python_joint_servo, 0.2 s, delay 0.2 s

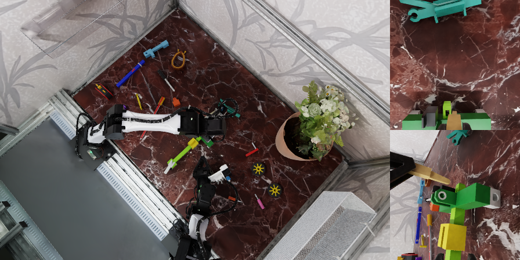R joints 28 84 11 53 -16 65, 281 -101 81, 67 67 -33, 1 -46 -89, 17. L joints -45 128 118 -61 -15 -42, 392 -25 124, 40 -4 -91, -2 -100 4, 11. Camera 179 -152 1166, 15 15 -98, 71 -70 0
right.servo_j([0.496, 1.468, 0.197, 0.917, -0.275, 1.133])
right.gripper.move(0.017)
left.servo_j([-0.782, 2.230, 2.067, -1.071, -0.261, -0.730])
left.gripper.move(0.011)

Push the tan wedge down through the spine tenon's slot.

left.servo_j([-0.786, 2.231, 2.029, -1.076, -0.287, -0.733])
left.gripper.move(0.000)
